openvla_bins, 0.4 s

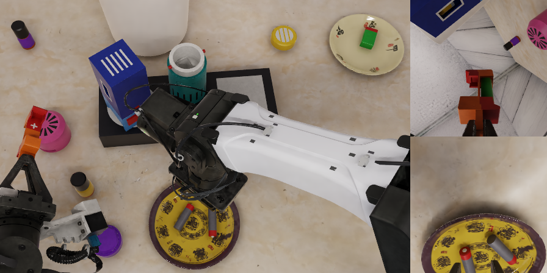R 2 90 709, -3 42 91, 78 58 -24, 26. L -242 40 587, -10 -82 56, -57 51 64, 5. Camera 745, 2 -42 -91

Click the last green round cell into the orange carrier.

164 112 136 127 142 159 71 128 128 128 128 128 128 0
